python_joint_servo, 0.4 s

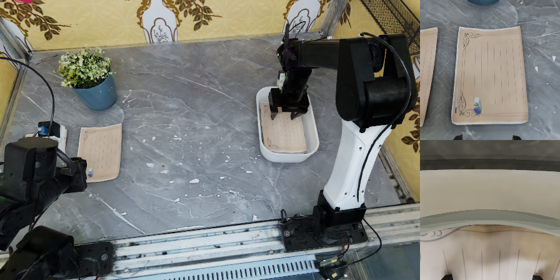R joints 1 115 75 -52 0 9, 350 -294 28, -2 0 -100, -13 -99 0, 57. L joints -24 28 26 -47 -16 -18, 192 267 138, 70 -1 -71, -1 -100 0, 36. Camera -115 -13 702, 51 -6 -86, -12 -99 0
right.servo_j([0.022, 1.999, 1.315, -0.916, -0.007, 0.151])
right.gripper.move(0.057)
left.servo_j([-0.418, 0.490, 0.462, -0.813, -0.286, -0.315])
left.gripper.move(0.036)

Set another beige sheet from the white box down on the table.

right.servo_j([0.023, 2.030, 1.312, -0.881, -0.011, 0.153])
right.gripper.move(0.033)
left.servo_j([-0.426, 0.488, 0.456, -0.822, -0.314, -0.333])
